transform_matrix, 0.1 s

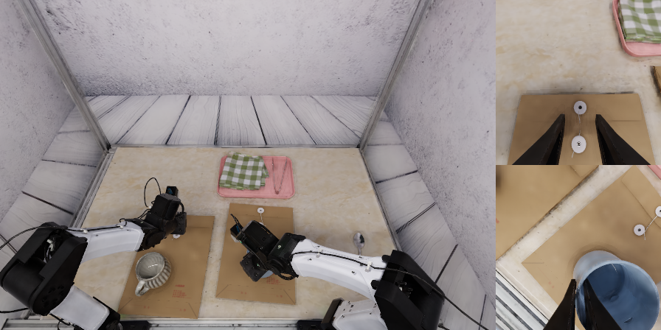R 183 -79 81, 31 30 -90, 69 -72 0, 9. L 345 173 57, 67 -6 -74, -8 -100 1, 40. Camera -149 -67 880, 67 0 -74, 0 -100 0
right matrix: 0.648 0.694 0.312 0.183 0.628 -0.720 0.297 -0.079 0.431 0.004 -0.903 0.081; gripper: 0.009
left matrix: 0.743 -0.076 0.665 0.345 -0.049 -0.997 -0.060 0.173 0.668 0.012 -0.744 0.057; gripper: 0.040

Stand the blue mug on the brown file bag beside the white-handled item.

right matrix: 0.631 0.696 0.344 0.188 0.609 -0.718 0.337 -0.068 0.481 -0.003 -0.877 0.084; gripper: 0.000
left matrix: 0.716 -0.060 0.696 0.356 -0.039 -0.998 -0.046 0.176 0.697 0.006 -0.717 0.055
